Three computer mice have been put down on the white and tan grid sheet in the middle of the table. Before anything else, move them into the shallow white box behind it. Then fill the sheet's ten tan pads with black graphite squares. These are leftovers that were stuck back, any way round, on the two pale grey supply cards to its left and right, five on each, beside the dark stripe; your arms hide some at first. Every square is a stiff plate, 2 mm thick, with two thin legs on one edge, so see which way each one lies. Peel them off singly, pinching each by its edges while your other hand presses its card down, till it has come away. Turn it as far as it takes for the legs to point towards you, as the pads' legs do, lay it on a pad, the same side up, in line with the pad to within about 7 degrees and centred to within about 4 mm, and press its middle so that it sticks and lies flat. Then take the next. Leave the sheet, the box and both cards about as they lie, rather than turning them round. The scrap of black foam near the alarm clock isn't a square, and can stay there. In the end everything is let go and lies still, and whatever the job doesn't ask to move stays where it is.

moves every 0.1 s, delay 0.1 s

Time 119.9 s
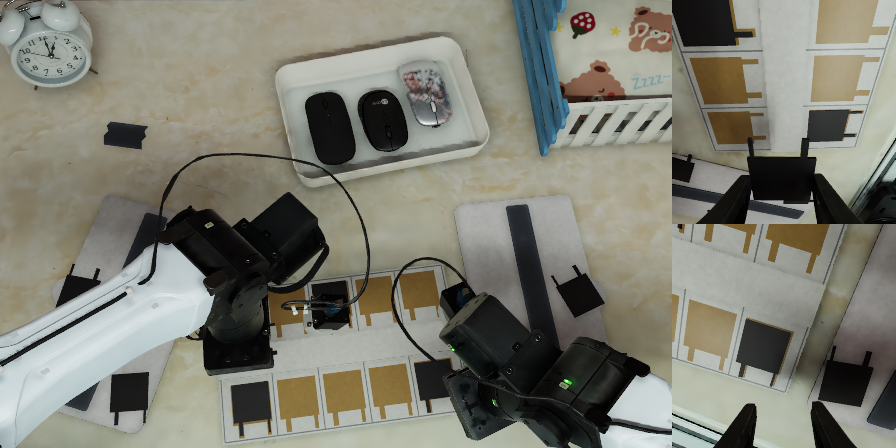C567 R549706289491598516594503534040 L478699299495600498496498400043

R550488525507513502508 L547496501507559493500
R548488527508512501506 L548496500507559492500
R545486528510510500508 L549497499506559492500
R545485530511509499505 L549497498506559492500
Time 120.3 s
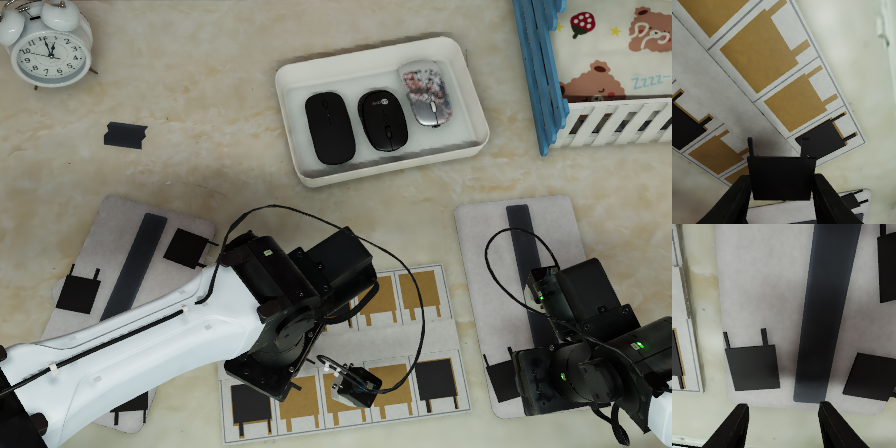C567 R566708291498599511599501515049 L487701296496600499447497415043

R540485530512507499506 L549498498505558492500
R537485531513506498500 L548499497505556492500
R528484531514503498500 L543505498504549492500
R522482532515502497500 L539511499504542492500
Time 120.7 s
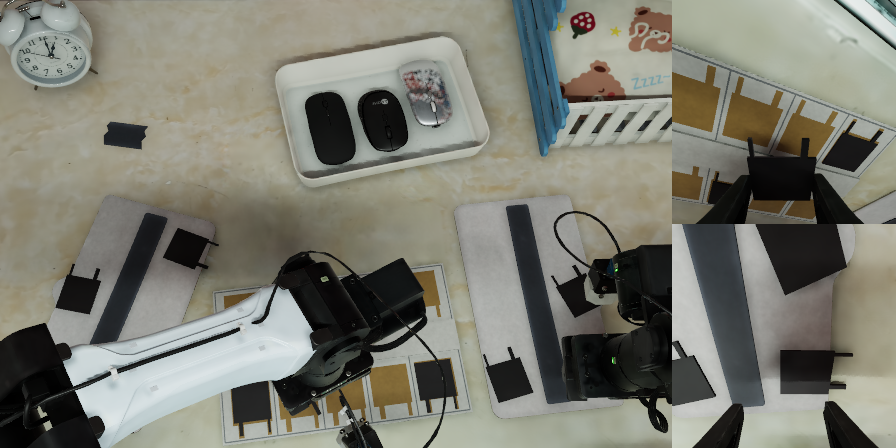C567 R581710293502600507600498500056 L499705292496600499407496463043

R513480533517500498500 L530514502504528492500
R507478533517499498500 L525513505504517492500
R504477533518498498500 L520506507504508492500
R503477532517499498500 L516501506503504493500
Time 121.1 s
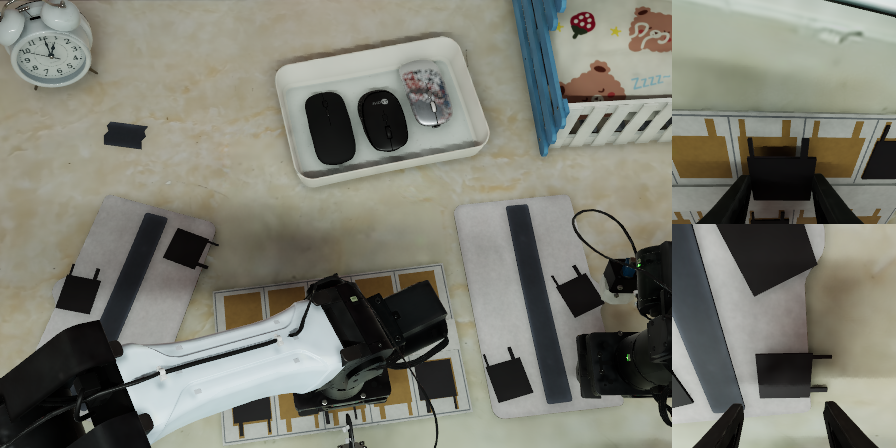C567 R584711293503600506600497500056 L503711291497600500401497484043

R503477532517499498500 L514497505503502493500
R503477531517500499500 L513495504503501494500
R503479528516500499500 L512495504502501494500
R502484520512500499500 L512494504502500494500
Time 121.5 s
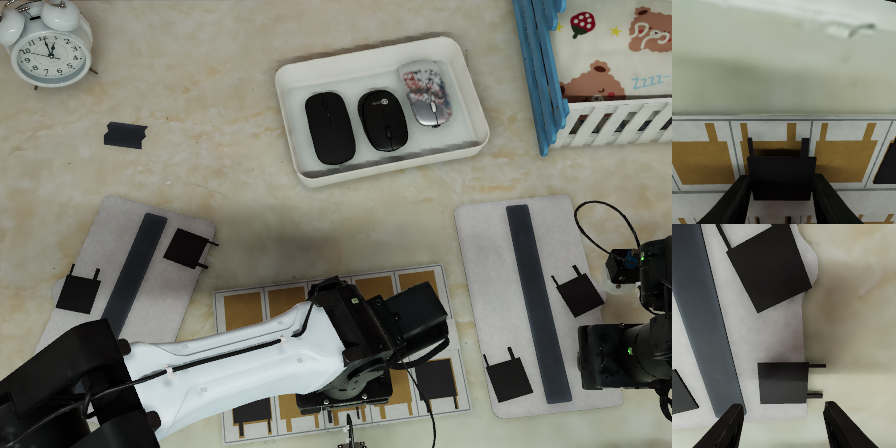C567 R584708297503599513600497500056 L504712292499600500401499486043

R501492510506500499500 L511494503502500495500
R501498503 L508495502502500496500
L506495501501500497500
L504495501
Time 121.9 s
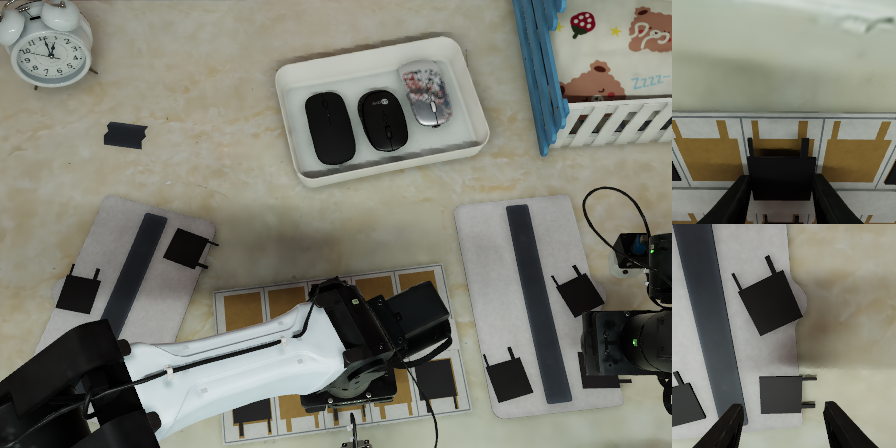C567 R584705301504598521600496500056 L506712292502600502401502487043

L503495501
L502495501
L502495501
L502495501
L502496501
L501497500
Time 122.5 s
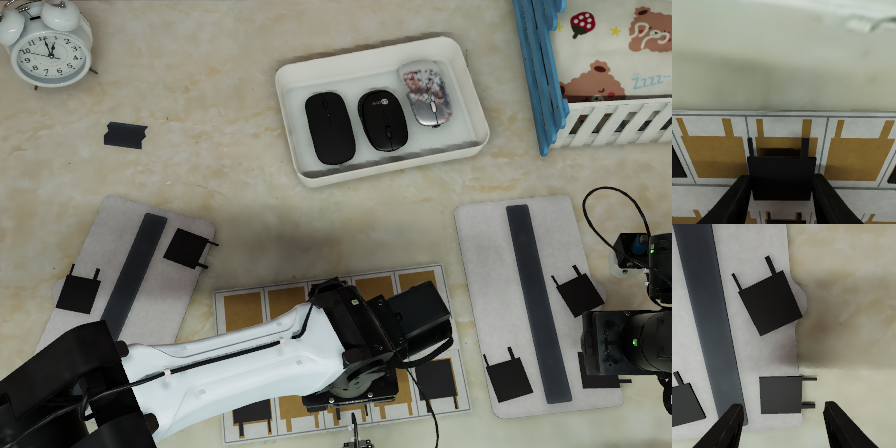C567 R584705301504598521600496500056 L506711292503600502401503487043

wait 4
L498503499499500501500
L497506498499500503500
L496509497498500504500
L495512497498500504500
